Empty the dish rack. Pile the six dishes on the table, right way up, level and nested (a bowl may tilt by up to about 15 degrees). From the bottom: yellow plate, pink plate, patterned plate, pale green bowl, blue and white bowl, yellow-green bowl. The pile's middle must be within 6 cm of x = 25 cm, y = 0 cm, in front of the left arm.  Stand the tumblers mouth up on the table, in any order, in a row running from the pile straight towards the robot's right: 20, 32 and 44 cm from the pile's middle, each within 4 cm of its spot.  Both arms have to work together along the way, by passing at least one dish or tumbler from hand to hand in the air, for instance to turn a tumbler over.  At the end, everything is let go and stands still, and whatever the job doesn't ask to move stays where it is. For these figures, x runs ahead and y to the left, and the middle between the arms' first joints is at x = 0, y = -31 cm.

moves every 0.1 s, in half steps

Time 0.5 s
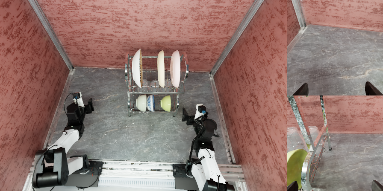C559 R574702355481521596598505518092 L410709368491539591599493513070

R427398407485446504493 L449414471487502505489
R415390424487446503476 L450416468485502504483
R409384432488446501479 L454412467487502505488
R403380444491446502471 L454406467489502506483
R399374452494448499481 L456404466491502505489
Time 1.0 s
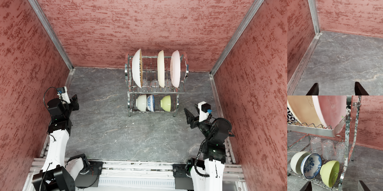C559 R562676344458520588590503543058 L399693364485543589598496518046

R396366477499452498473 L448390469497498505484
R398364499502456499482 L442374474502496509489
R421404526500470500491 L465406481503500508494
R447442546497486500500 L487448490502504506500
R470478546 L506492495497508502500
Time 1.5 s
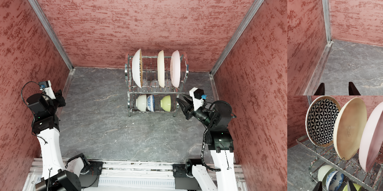C559 R541652345434520573574502567032 L388674359479541589597499523030

R480484539 L509498498496506501500
R481482528503502500500 L506490501
R479478522507500502500 L504486502
R484468512510500503500 L504482502504504505500
R492466506510502503500 L501480502505502503500
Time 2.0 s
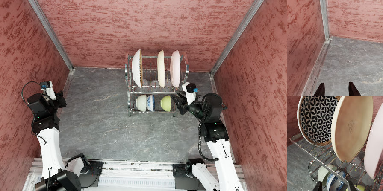C559 R537657351434525571574505567032 L388675359481544588598499521030

R498464501510502503500 L501484502
R498464501510502503500 L501486502
R497464500510500503500 L500490500
R497466500510500503500 L497492500
R499472498508500504500 L497494500
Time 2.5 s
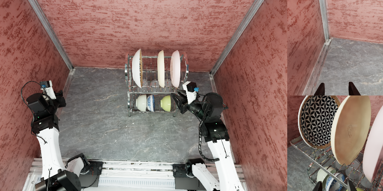C559 R537654352434523572574503567032 L389674359481543588598499521030

R500484500 L500494500
R500492500 L500494500
R499496498 L500494500
L500494500
L500496500
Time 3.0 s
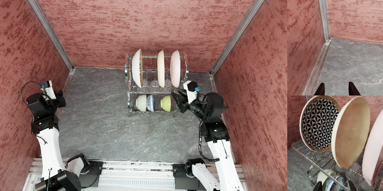C559 R536652352434521572574503567032 L389674359481542589598499521030

hold
hold
hold
hold
hold
R481494525502502499500
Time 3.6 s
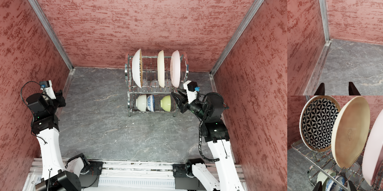C559 R536652352434521572574503567032 L389673359481541589598500521030

R461488554504502499500
R446490570
R445498579503502500500
R455514573497504500500
R463508560
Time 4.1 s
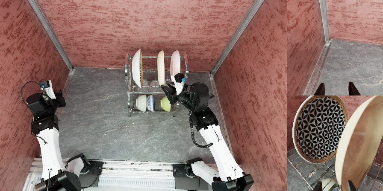C559 R524653363432523570572503569032 L389673359481541589598500521030

R472498545
R477498536
R484500528503502500500
R488500524
R492500516
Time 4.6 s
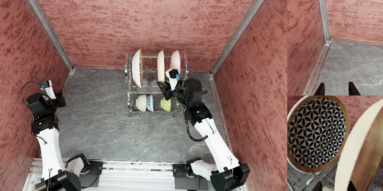C559 R520654368433522571573502569032 L388673359481541589598500521030

R496500511
R498500507
R499502508
R498502507
R498502507
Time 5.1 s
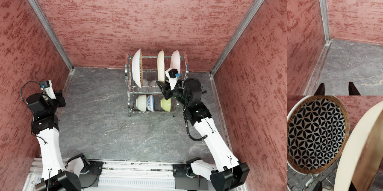C559 R520654369433521571573502568032 L388673359481541589598500521030

R499502506
R499500506
R500500503
hold
hold
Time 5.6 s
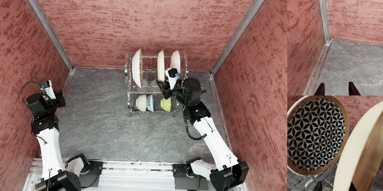C559 R519654370433521571573502568032 L388673359481541589598500521030

hold
hold
R502502499497500500469
R502502499498500501469
R502502499498500501488
R506504501499502498494
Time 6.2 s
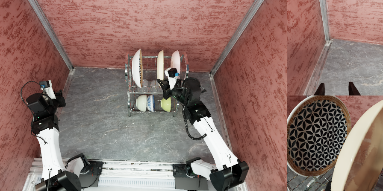C559 R518653370432521570572503569007 L388673359481541589598500521030

R506504501500502497494
R504504502500502497494
R503498500495502497494
R503492498492502496494
R502476499491504495494
R502460499491504495494
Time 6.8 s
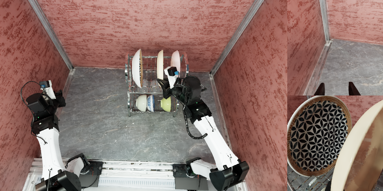C559 R518652369432523569572505569007 L388673359481541589598500521030

R502428499499506496494
R499402496506506498494
R499410460513504497494
R498428426518502496494
R505452402529508488494
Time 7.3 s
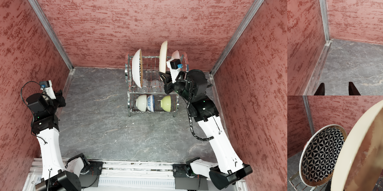C559 R519635365436521574576500565007 L388673359481542589598500521030

R516448391542514482494
R506482378555516467494
R493512374564516458494
R469538367570508450494
R461536368576506451494
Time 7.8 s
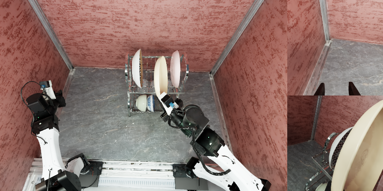C559 R512639334437512577568462562007 L388673359481542589598500521030

R446540369582492456494
R435546371583480460494
R432572401582472462494
R428588424579464461494
R429612464570462456494
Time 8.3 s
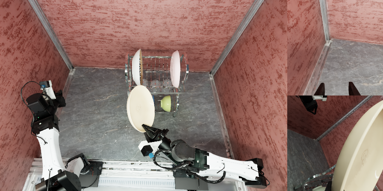C559 R497661310423505564534418547007 L388673359481542589598500521030

R421628483560454450494
R410634502543452441494
R402642508527452433494
R395628508511452430494
R390614512500454429494
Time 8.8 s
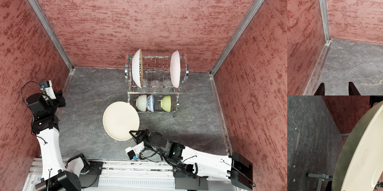C559 R483696314421535550483409537006 L388673359481542589598500521030

R389584521494460431495
R392586524490464429495
R384588530488468433495
R377592535488470436495
R403580528489476453495
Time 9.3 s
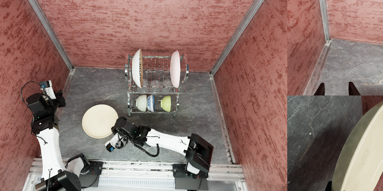C559 R454716325438571535438429534006 L388673359481542589598500521030

R434566516491482469495
R468564502492486481495
R473560501494490489495
R476570501494490492495
R478574502492492493495
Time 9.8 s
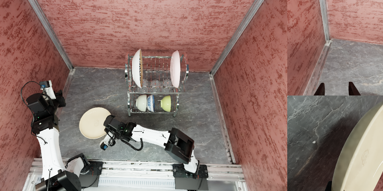C559 R448730327447579530427439532006 L388673359481542589598500521030

R482548499493492498495
R482518499495494504495
R483494498496494508495
R482488496497494510495
R485492497496494508495
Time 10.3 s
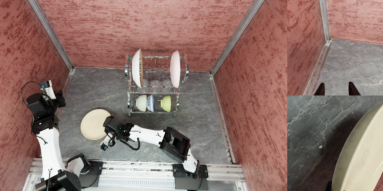C559 R448735328449581530426441533006 L388673359481542589598500521030

R488492494497494505495
R489496496497494505495
R492498496
R498502497
R500504497
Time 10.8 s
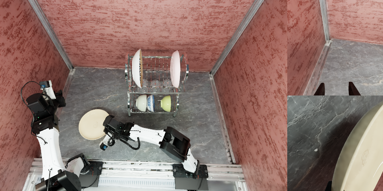C559 R445733327445579527427439532006 L388673359481542589598500521030

R502504499
R502506499
R503506500
R503504500
R503504500
R503504500
R503504500
R503506500
R487518500499500498495
R473532498496498498495
R466540499
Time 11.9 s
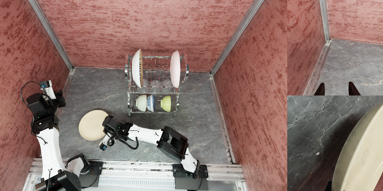C559 R444738327447581526426441532006 L388673359481542589598500521030

R465536497
R476524496
R481518495498498504495
R485508494
R488506491
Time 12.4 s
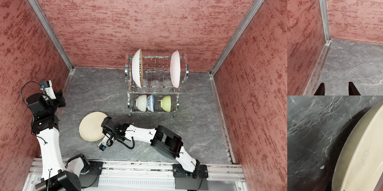C559 R442745328448582525425442532006 L388673359481542589598500521030

R493506491
R497510490498498501495
R494504492498500501517
R489502493498500501517
R507494487497500500513
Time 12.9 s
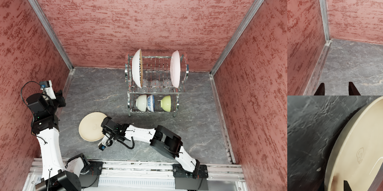C559 R441745329446580525426441532022 L388673359481542589598500521030

R527486479
R545480470495500497500
R563472464495500494500
R554426465494500502500
R549396465492502509500
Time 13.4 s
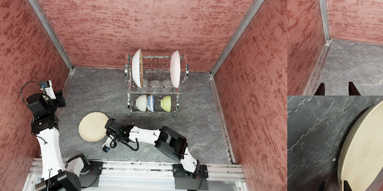C559 R447744326448582525425442532022 L388673359481542589598500521030

R568380470483512521500
R593378476474520528500
R627394487463532534500
R641402502457540539500
R644410502453542544506
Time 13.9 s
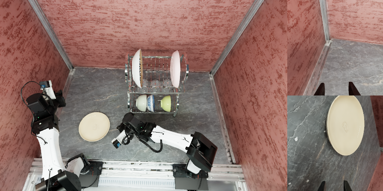C559 R465720324437573524442434548022 L388673359481542589598500521030

R638410498451542548506
R632410493451540551506
R628410491449538552500
R627412490447536552500
R627420487445534550500
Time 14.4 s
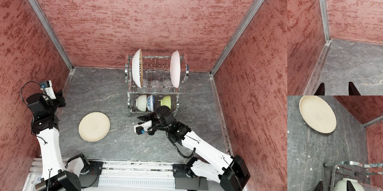C559 R496696331422552533489435576029 L388673359481542589598500521030

R626428483443532550505
R622434478440530550505
R621436479438528551505
R618436482438526554500
R615428484442526556500
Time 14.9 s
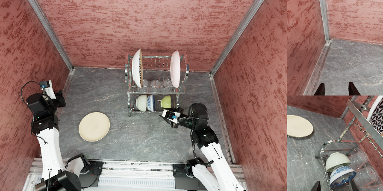C559 R525678337419535548533459585036 L388673359481542589598500521030

R610416485446526557500
R615408494450532559500
R621406502451536561500
R607404523459534555506
R590408544465532550506
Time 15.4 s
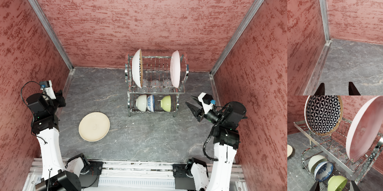C559 R555655344431520569568487572040 L388673359481542589598500521030

R531438549473514537500
R489462547480502526500
R467484536485496517500
R468486527492500509500
R473494521494502505500
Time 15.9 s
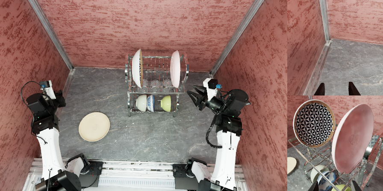C559 R554649354428518568569503572041 L388673359481542589598500521030

R472500519494502505500
R481502512495502504500
R492502506495504504500
R500502503494506502500
R498504501494504502500
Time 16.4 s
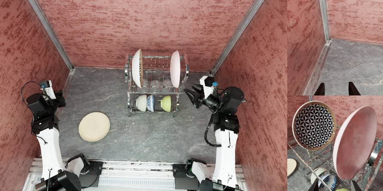C559 R552649356428518567569503573041 L388673359481542589598500521030

R497504500494504502500
R496504498494502502500
R498504497494502502500
R499504496
R499502496
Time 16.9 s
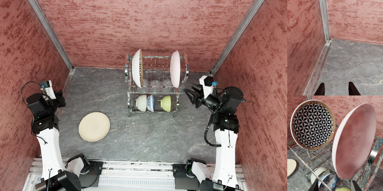C559 R552650356429519568570505571041 L388673359481542589598500521030

R498500497
R498498497
R499496496
R500494497
R500494497
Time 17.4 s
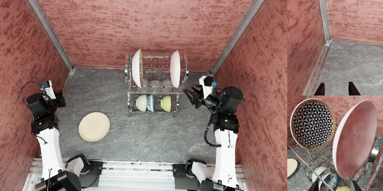C559 R551650356429519568570507571041 L388673359481542589598500521030

R500494497
hold
hold
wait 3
R484502525503500498500
R468504550503502495500
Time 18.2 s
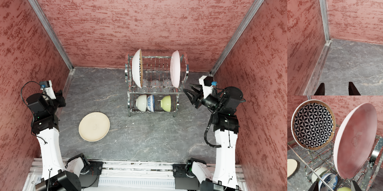C559 R550649356428519567569505572041 L388673359481542589598500521030

R457508562
R460512566500504497500
R472510558502506499500
R474504551503506500500
R479502542504506499500
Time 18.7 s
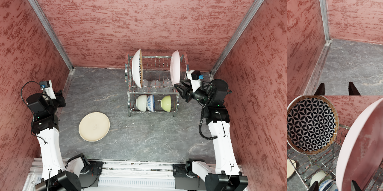C559 R540653365427522565567506574041 L388673359481542589598500521030

R483500536504504499500
R489498531504504499500
R491498527
R493498521
R495498516
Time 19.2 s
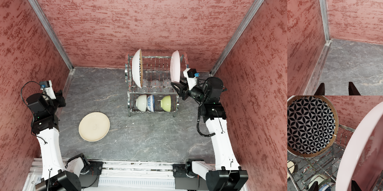C559 R538654368428522565568505573041 L388673359481542589598500521030

R498496514
R500496513
R500496513
R500498513
R499498511
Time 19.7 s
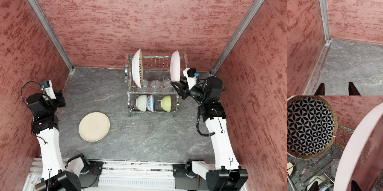C559 R538654369428522566568504573041 L388673359481542589598500521030

R501498507
R500498503
hold
hold
hold
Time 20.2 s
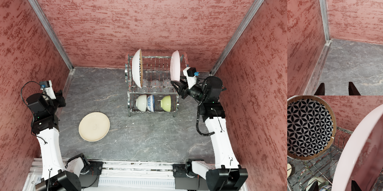C559 R538653370429521567569504572041 L388673359481542589598500521030

hold
R500502500498500501460
R500502500498500501460
R500502500498500501481
R505500503502502499495
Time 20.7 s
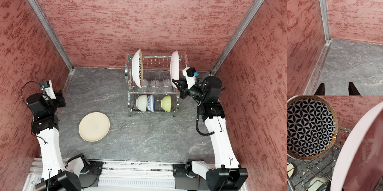C559 R537653369427521566568505573006 L388673359481542589598500521030

R506500501502502499495
R504500502502500499495
R502494499497500500495
R500486497494502499495
R499468498492502499495
R496452495492502499495
R494422489499500498495
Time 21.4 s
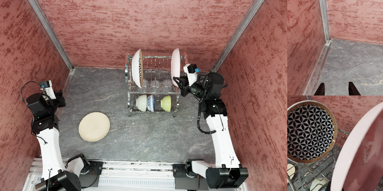C559 R537648370428523566569507572006 L388673359481542589598500521030

R492404483504498499495
R495414448512498499495
R499434417513500497495
R508456397525508490495
R514452388542516485495
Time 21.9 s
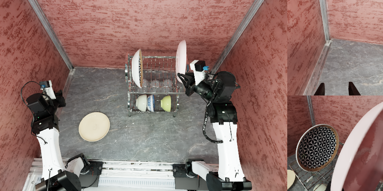C559 R539631359431516571572498570006 L388673359481542589598500521030

R501492378559522474495
R485528377571524465495
R466558372579520458495
R461554373587520455495
R438562368587496452495
